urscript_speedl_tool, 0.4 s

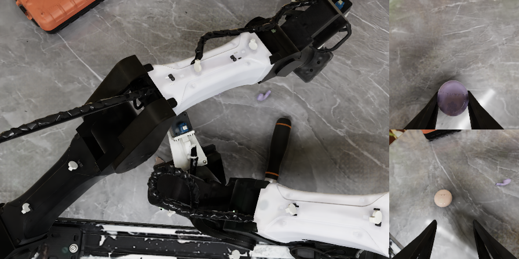R -31 744 172, -36 71 60, 91 13 39, 62. L 222 764 388, 44 80 41, 68 0 -73, 49. Camera 803, 0 96 29, 100 0 0

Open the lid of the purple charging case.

speedl(in_tool([0.000, 0.000, 0.000, 0.00, 0.00, 0.00]), a=5) # right
rq_move(88) # right
speedl(in_tool([0.001, 0.001, 0.001, 0.00, 0.00, 0.00]), a=5) # left
rq_move(236) # left
